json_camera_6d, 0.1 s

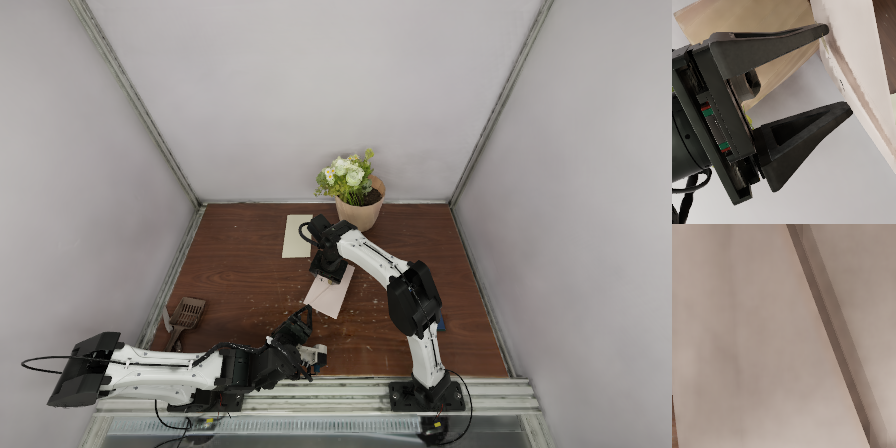R -36 175 884, -19 62 76, 92 38 -9, 55. L -92 245 737, 35 -48 80, -55 59 59, 61. Camera 903, -1 -63 -77
{"right": {"position": [-0.036, 0.175, 0.884], "rotation": [0.346, -0.682, 0.644, 0.919, 0.385, -0.086], "gripper": 0.055}, "left": {"position": [-0.092, 0.245, 0.737], "rotation": [0.762, 0.644, 0.061, -0.547, 0.592, 0.592], "gripper": 0.061}}

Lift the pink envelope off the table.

{"right": {"position": [-0.057, 0.142, 0.843], "rotation": [0.421, -0.584, 0.694, 0.822, 0.569, -0.019], "gripper": 0.051}, "left": {"position": [-0.089, 0.241, 0.743], "rotation": [0.761, 0.646, 0.060, -0.547, 0.590, 0.593], "gripper": 0.062}}
